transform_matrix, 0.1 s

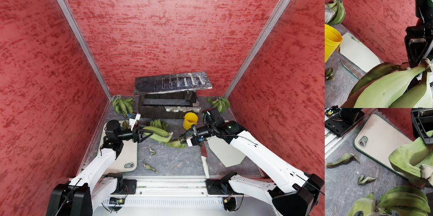R 182 -45 258, -11 87 -47, 78 37 50, 22. L 238 122 245, 20 -98 -4, -74 -18 65, 64. Camera -51 59 797, 63 -1 -77, 0 -100 1
right matrix: -0.611 0.784 -0.107 0.182 0.319 0.367 0.874 -0.045 0.725 0.500 -0.475 0.258; gripper: 0.022
left matrix: 0.642 -0.741 0.199 0.238 0.097 -0.179 -0.979 0.122 0.761 0.648 -0.043 0.245; gripper: 0.064

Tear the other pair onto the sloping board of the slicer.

right matrix: -0.608 0.791 -0.075 0.182 0.350 0.351 0.869 -0.049 0.713 0.501 -0.490 0.257; gripper: 0.011
left matrix: 0.634 -0.736 0.238 0.247 0.121 -0.209 -0.970 0.120 0.763 0.644 -0.043 0.251; gripper: 0.054
